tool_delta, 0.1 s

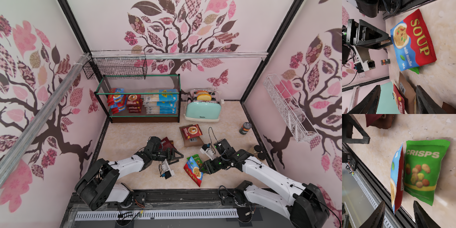R 176 794 258, -62 78 -1, 70 57 44, 47. L 38 774 310, 92 39 3, -39 92 -2, 57. Camera 883, -1 77 64, 100 1 0

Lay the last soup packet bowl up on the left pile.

R501502515498503502501 L500500500500500500501
